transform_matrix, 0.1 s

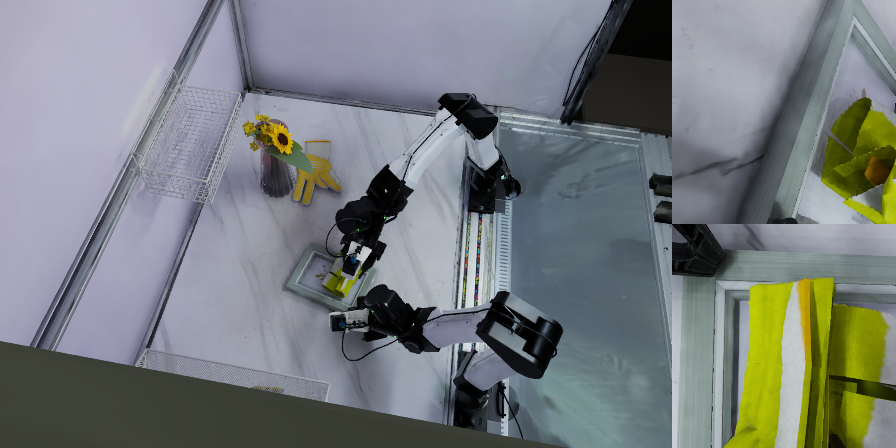R 310 59 45, 20 45 -87, 97 -24 9, 32. L 294 161 34, 65 -38 -66, 16 -77 61, 0. Camera 232 718 1264, 10 -54 -84, -98 -18 0
right matrix: 0.167 0.966 0.197 0.310 0.861 -0.241 0.448 0.059 0.481 0.095 -0.872 0.045; gripper: 0.032
left matrix: 0.742 0.162 0.651 0.294 0.504 -0.775 -0.381 0.161 0.443 0.611 -0.656 0.034; gripper: 0.000

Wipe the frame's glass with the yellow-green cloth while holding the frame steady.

right matrix: 0.124 0.955 0.270 0.339 0.840 -0.246 0.483 0.057 0.527 0.167 -0.833 0.089; gripper: 0.029
left matrix: 0.764 0.193 0.616 0.284 0.493 -0.790 -0.364 0.165 0.416 0.582 -0.699 0.022
